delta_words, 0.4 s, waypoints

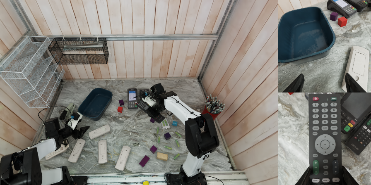R 74 788 499, -25 93 26, 73 0 68, 50. L -344 818 437, 51 49 71, 79 6 -61, 71. Camera 891, -1 77 64, 100 1 0

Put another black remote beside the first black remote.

R right 43 up 13 away 63 tipaway 2 cw 14 tipleft 1 close 13 L right 20 down 8 near 30 tipnear 5 cw 14 tipleft 2 close 1
